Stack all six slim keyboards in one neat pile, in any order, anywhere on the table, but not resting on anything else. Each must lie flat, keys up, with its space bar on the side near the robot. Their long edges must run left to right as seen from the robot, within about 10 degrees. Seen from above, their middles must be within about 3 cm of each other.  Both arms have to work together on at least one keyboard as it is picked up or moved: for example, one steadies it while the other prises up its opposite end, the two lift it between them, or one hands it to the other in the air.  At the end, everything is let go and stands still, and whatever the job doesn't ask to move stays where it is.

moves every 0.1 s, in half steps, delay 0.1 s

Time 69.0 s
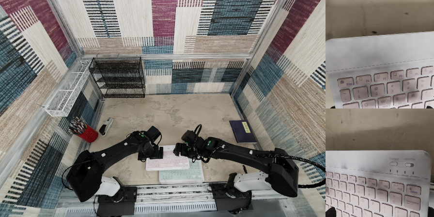C551 R529698326459588523591542498094 L489703319522598500598478498093

R552468437504498526500 L671460479517488469500
R533482454502498521500 L656460500520486466500
R513494464501498517500 L643460516521486461500
R490502480501498517500 L622466532520488459500
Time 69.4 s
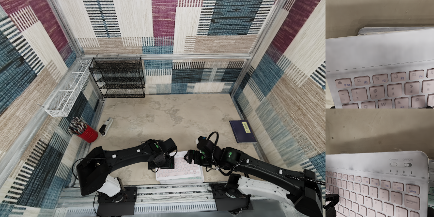C551 R542696317456586526589546499094 L502706308517599499599483498093

R475506491500498520500 L610470541522490458500
R469506498500498522500 L600470543521494457500
R464502502504498524500 L592474540522496458500
R462500507504498526500 L581482533520498459500
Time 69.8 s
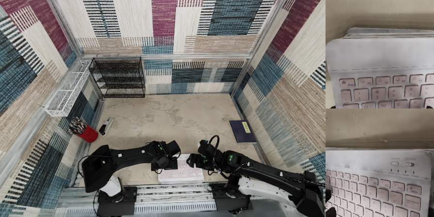C551 R545702314459588524590543498094 L505708309518598501598482502093

R463498509507498527500 L574488532519498462500
R472500512508498529500 L562490530517498463500
R483502511507498527500 L552490530516498465500
R500494511507498527500 L532486530515498468500
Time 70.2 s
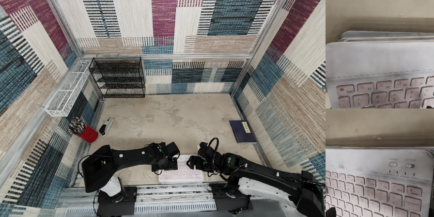C551 R546707313458587524590544497094 L506712309521598502598479502093

R516492508507496521500 L512480528514500470500
R528488504504494516500 L497468525513500475500
R535490496502494506500 L486462519514500481500
R533476486497492499500 L491444515512502486500
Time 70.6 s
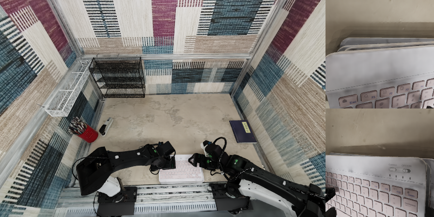C551 R548704317448580529584555498094 L505712311530595504595470503093

R528462480496492495500 L494430511510502492500
R517464484497494497500 L498442510508502494500
R512478488497496497500 L505456511508500494500
R514502486494498496500 L504474509507500497500
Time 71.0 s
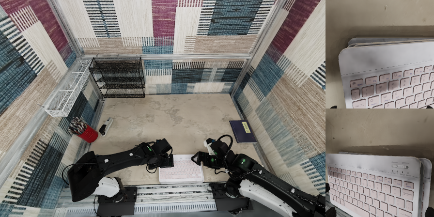C551 R550697316446579528583556501094 L503705311533594506594467501093

R512508488494498496500 L506480508507500497500
R510504492 L509478511508500494500
R507502495 L512478514508500492500
R505500496 L512478512508500492500
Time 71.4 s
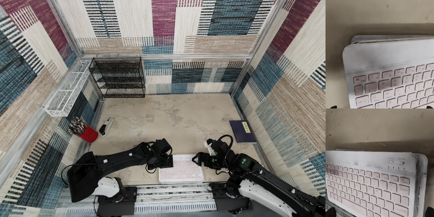C551 R551698315447581526584554500094 L502705311532595505595468501093

L511482511507498495500
L506490508
L502498506
hold
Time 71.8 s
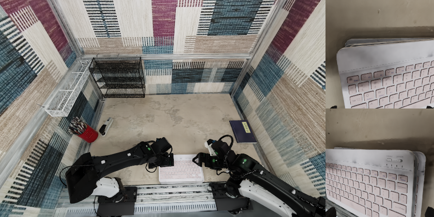C551 R552698315447581525584554500094 L503702312535594507594465500093

hold
hold
hold
hold
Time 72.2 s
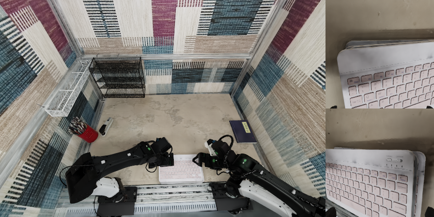C551 R552698315447581525584554500094 L503702312535593508594465500093

hold
hold
R500484500 L497486499
R503468501 L496470500
R509446501 L489448500
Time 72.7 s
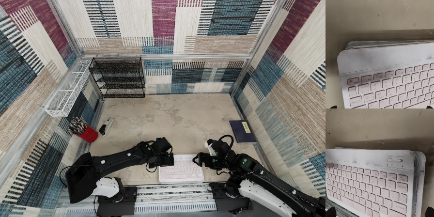C551 R552697315447581526584554500094 L503702313535593508594465500093

R516438498 L484430498
R520446492 L476434495
R522458486496498495500 L471446493
R519478483493496494500 L469468489494502507500
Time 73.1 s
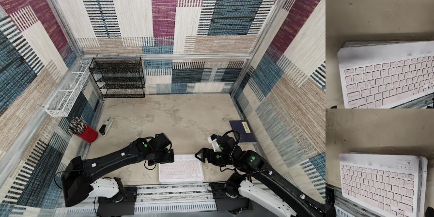C551 R553685317446579529583556501094 L503691314537592511593462501093

R515492485493496494500 L474484489494504507500
R510502487494498496500 L480494489496504506500
R506506489496498495500 L489496489497504503500
R503506492 L495496493
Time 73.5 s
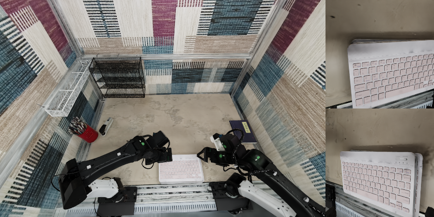C551 R555683315447580528583555500094 L500688313535593510593464502093

R502504495 L496496495
L498496494
L498496494
L498496496
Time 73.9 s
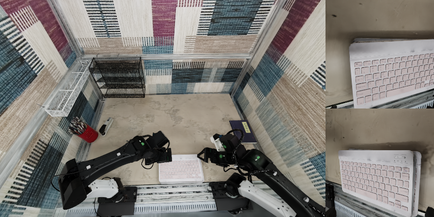C551 R556683315448581527584555500094 L500688313535593510594465502093

L499496498
hold
hold
hold
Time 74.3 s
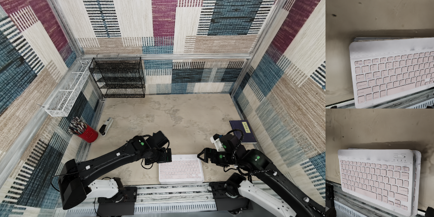C551 R556683315448581527584554500094 L500687312535593509594465501093

hold
hold
hold
hold
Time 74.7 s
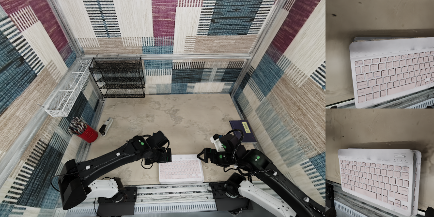C551 R556683315448581526584554500094 L500687312535593509594465501093

hold
hold
hold
hold
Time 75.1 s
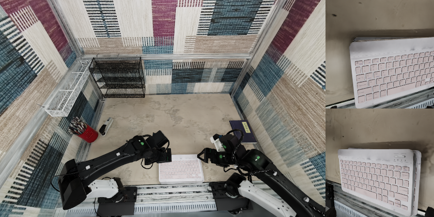C551 R556683315448581526584554500094 L500687312535593509594465501093

hold
hold
hold
hold
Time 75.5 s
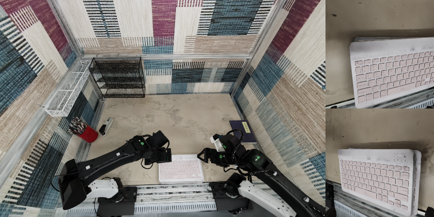C551 R556683315448581526584554500094 L500687312535593509594465501093

done
